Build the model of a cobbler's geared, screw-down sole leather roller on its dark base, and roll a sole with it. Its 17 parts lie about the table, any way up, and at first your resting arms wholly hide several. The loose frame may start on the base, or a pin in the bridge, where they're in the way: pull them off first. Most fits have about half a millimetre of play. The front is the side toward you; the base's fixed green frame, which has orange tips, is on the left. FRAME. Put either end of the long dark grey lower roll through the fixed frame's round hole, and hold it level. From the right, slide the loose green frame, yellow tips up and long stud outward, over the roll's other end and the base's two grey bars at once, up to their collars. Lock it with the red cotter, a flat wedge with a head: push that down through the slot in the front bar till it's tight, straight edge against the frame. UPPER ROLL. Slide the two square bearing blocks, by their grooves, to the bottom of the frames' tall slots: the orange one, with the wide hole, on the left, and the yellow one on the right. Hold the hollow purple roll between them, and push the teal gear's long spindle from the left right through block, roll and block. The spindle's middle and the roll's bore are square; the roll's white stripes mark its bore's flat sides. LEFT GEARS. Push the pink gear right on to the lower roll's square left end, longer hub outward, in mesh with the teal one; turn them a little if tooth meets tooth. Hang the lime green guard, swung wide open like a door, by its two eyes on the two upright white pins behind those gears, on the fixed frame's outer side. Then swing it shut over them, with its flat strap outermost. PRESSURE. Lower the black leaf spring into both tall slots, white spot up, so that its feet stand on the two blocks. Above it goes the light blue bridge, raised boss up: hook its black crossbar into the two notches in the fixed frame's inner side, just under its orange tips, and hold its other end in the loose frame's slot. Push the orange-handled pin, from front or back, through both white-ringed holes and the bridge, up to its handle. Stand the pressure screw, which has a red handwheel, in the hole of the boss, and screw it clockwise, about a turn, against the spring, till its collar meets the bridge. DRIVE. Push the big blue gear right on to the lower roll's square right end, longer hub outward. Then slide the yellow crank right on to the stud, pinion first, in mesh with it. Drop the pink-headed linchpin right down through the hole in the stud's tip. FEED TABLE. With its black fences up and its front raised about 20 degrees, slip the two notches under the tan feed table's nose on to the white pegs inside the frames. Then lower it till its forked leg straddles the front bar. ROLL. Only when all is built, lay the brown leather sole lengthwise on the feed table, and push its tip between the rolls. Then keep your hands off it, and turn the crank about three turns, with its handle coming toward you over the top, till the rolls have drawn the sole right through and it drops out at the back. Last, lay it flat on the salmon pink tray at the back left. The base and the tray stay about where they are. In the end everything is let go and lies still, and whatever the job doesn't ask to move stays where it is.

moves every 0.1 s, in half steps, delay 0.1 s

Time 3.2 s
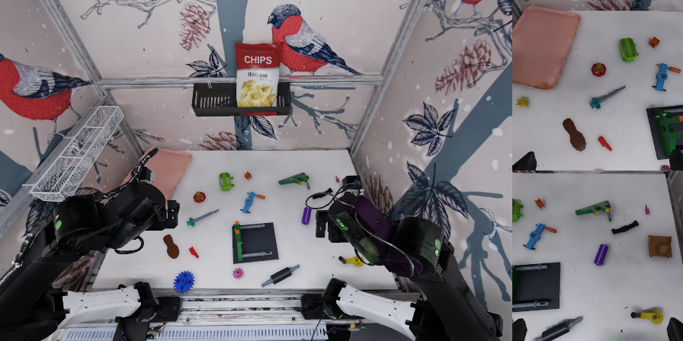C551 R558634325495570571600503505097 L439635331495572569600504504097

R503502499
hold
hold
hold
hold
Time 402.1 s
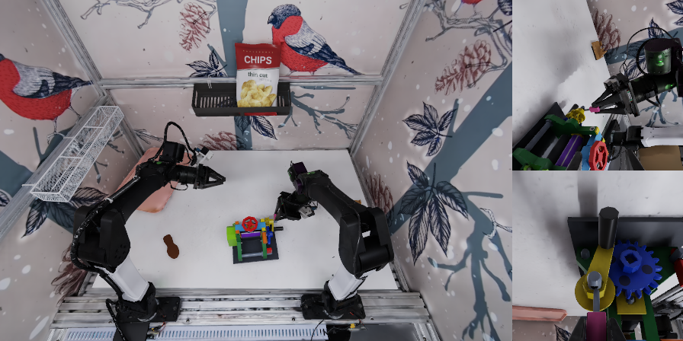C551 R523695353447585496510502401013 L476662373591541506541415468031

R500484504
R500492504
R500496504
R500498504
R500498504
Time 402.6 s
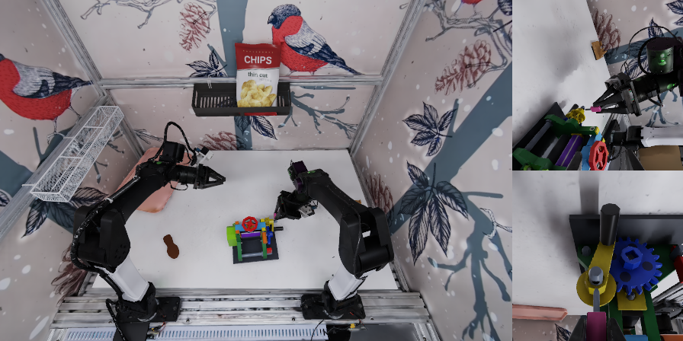C551 R523695353447585496510502401013 L476662373591541506541415468031

R500496504
R498494504
R499494502
R499494502
R499494502
R499494502
R499494502
R499494502
R499494502
R499494502
R499494502
R499496502
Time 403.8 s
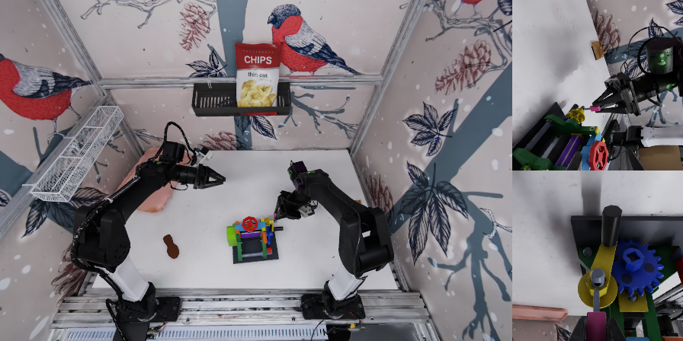C551 R523695354447585497510503401013 L476662373591541506541415468031

hold
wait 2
R497502496
R497506494
R498504495
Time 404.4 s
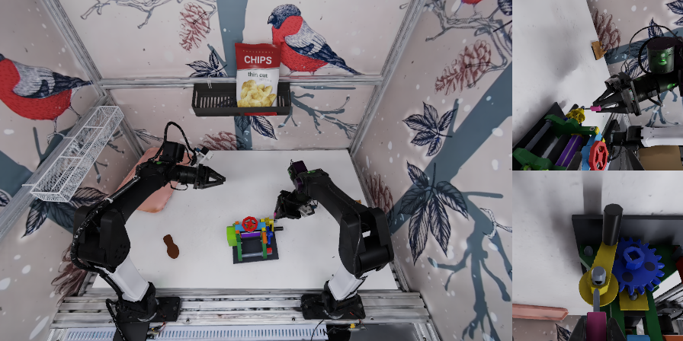C551 R523695354447585497510503401013 L476662373591541506541415468031

R500504496
R500504496
R500504496
R500504496
R500504496
R501504498
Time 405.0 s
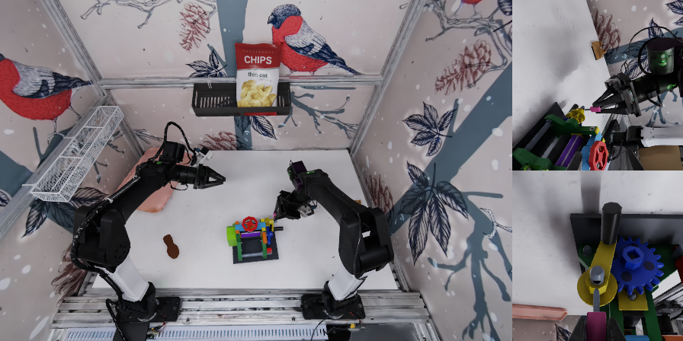C551 R523695353447585497510503401013 L476662373591541506541415468031

hold
hold
hold
hold
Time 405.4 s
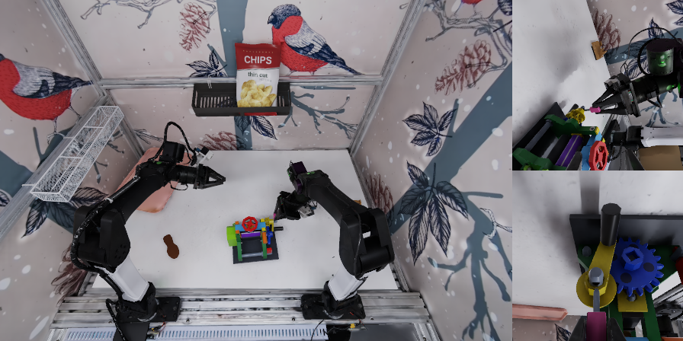C551 R523695353447585497510503401013 L476662373591541506541415468031

hold
R503500499
R505500503
R504500502
R504500502
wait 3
R500500500
R496500498
R496504498
R498506499
R500510500
R500514500
R498512499
R498508499
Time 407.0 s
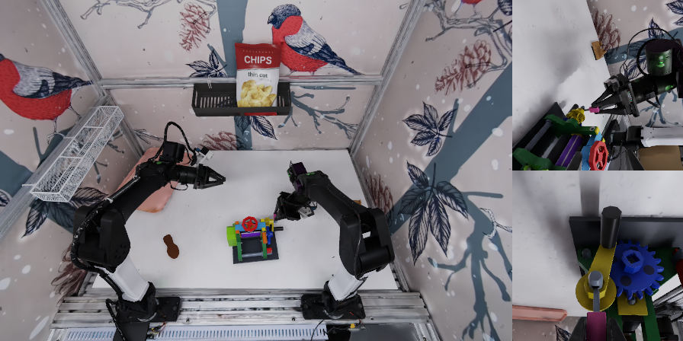C551 R523696353448585497510503401013 L476662373591541506541415468031

R498508499
R498508499
R498508499
R498508499
R499508497
R499508497
R499500497500500500490
R498492499
R500480500
R504468502
R503470504
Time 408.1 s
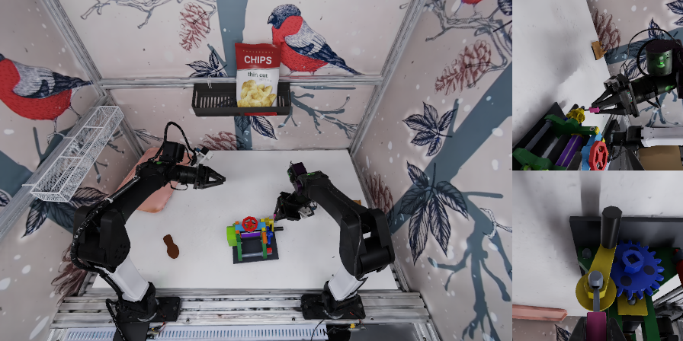C551 R523696353448585497510503401013 L476662373591541506541415468031

R502472505
R500484504
R500492504
R499498506
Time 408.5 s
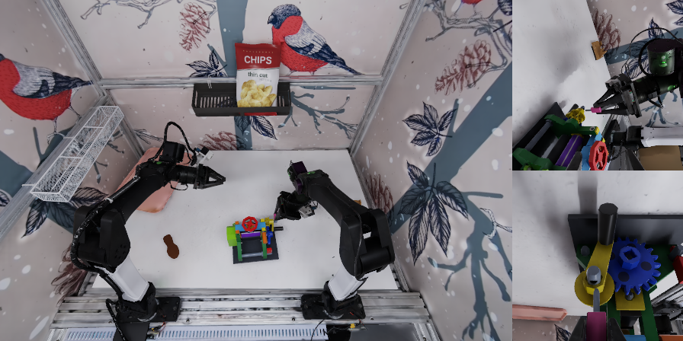C551 R523695353448585497510502401013 L476662373591541506541415468031

R499498506
R499498506
R500498504
hold
hold
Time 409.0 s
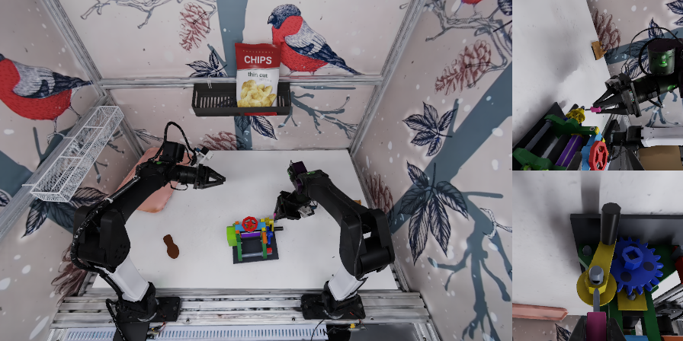C551 R523695353448585497510503401013 L476662373591541506541415468031

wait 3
R502502501
R503504499
R501504498
R501504498
R500504496
R500504496
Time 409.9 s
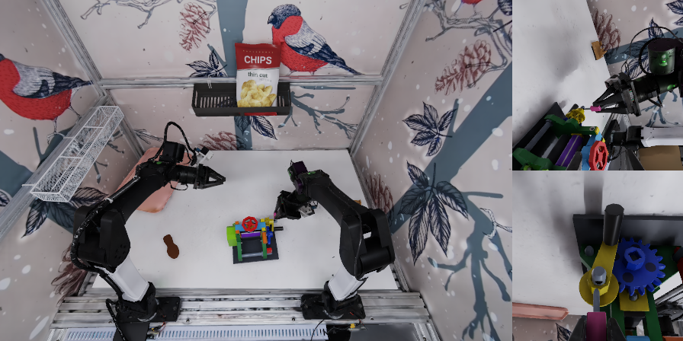C551 R523695354447585498510504401013 L476662373591541506541415468031

R500504496
R500502496
R499502497
hold
hold
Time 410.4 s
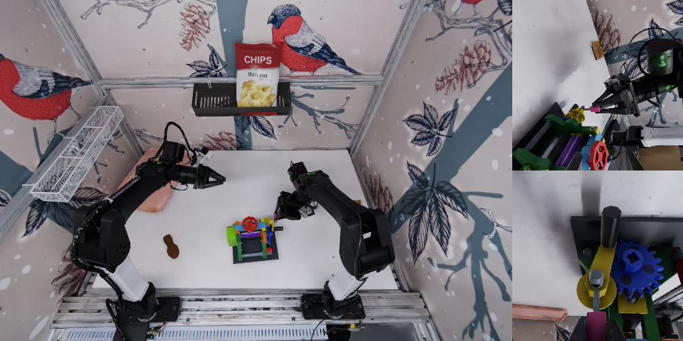C551 R523696353448585498510504401013 L476662373591541506541415468031

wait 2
R500498500
hold
R502502501
R502504501
R502508501
R500510500
R501508503
R500506500
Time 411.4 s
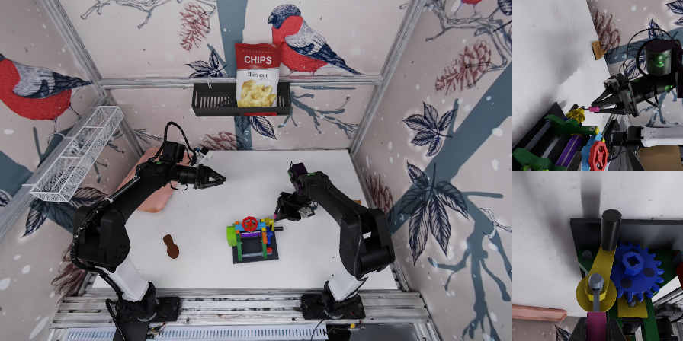C551 R523696353447585498510504401013 L476662373591541506541415468031

R500504500
R500504500
hold
hold
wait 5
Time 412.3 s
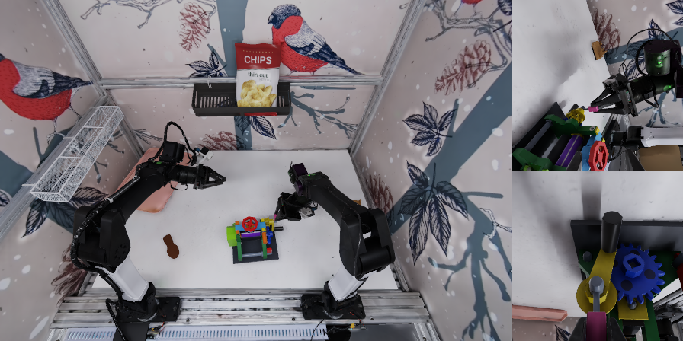C551 R523697353447585498510504401013 L476662373591541506541415468031

R498508499
R496514498497500501490
R496516498
R496516498496502500490
R496520498
R496518498
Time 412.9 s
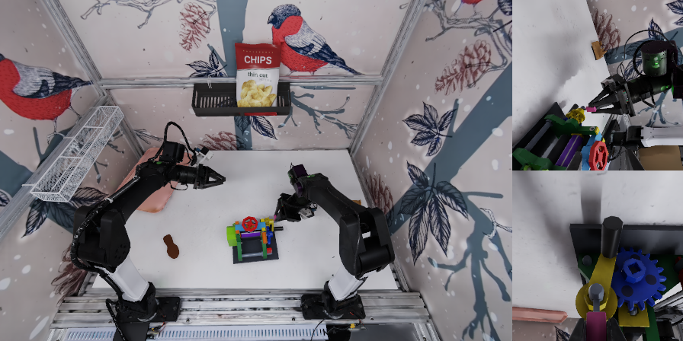C551 R523699353447585498510504401013 L476662373591541506541415468031

R496518498
R496518498
R496514498
R496510498
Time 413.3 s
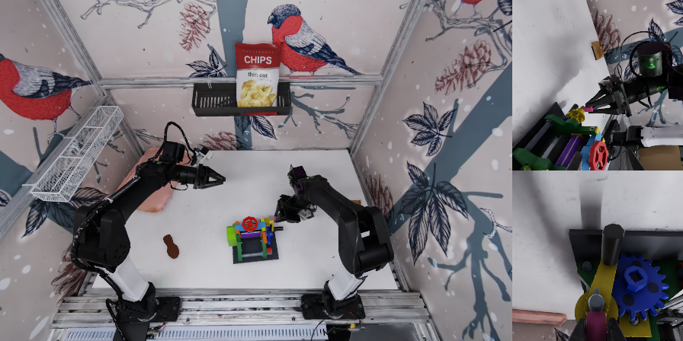C551 R523701353447585498510504401013 L476662373591541506541415468031

R497508496494502499490
R497510496494502499490
R500500500500500500490
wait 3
R501500498498500499514
R501500498500500500514
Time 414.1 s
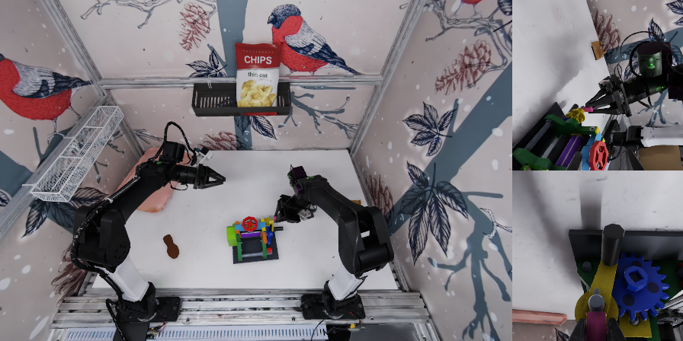C551 R523701353447585498510504401014 L476662373591541506541415468031

R501500498500500500512
hold
R512478502
R525458504
